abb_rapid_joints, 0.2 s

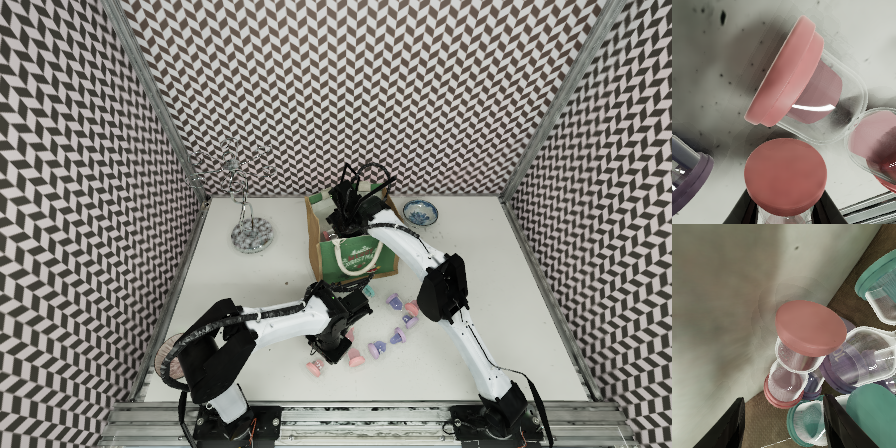R joints 36 146 145 -57 3 86, 496 64 111, 45 28 -85, -63 -57 -53, 51. L joints -54 94 57 -54 0 -14, 153 92 29, -4 3 -100, -65 -76 0, 35. Camera -112 62 883, 63 1 -77, 0 -100 -1
T_ROB_R: MoveAbsJ [36.5,146.1,145.5,-56.5,2.9,85.6], vmax, fine, tool0;
T_ROB_R: g_MoveTo 51.5;
T_ROB_L: MoveAbsJ [-54.3,94.3,56.7,-54.2,0.2,-13.7], vmax, fine, tool0;
T_ROB_L: g_MoveTo 34.7;

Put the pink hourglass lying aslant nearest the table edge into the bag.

T_ROB_R: MoveAbsJ [36.0,138.5,144.5,-59.3,3.3,74.0], vmax, fine, tool0;
T_ROB_R: g_MoveTo 51.7;
T_ROB_L: MoveAbsJ [-52.5,90.1,66.7,-67.1,-0.8,-7.8], vmax, fine, tool0;
T_ROB_L: g_MoveTo 17.8;
